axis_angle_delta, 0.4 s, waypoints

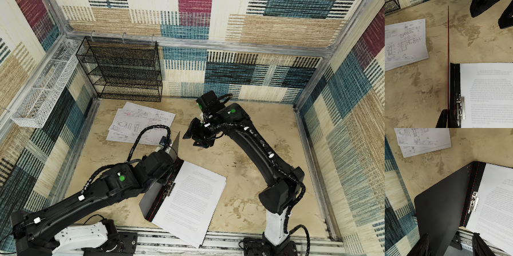R 323 19 260, 11 53 -84, -22 -81 -54, 46. L 232 113 246, 68 -18 -71, -35 -93 -10, 2. Camera -110 11 967, 57 0 -82, 4 -100 3

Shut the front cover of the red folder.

right position: 0.3 -0.3 0.2; rotation: 0.35 -0.73 -0.59 1.3; gripper: 4.5
left position: -1.0 -2.4 -1.3; rotation: 0.88 -0.21 0.42 14.3; gripper: 0.0
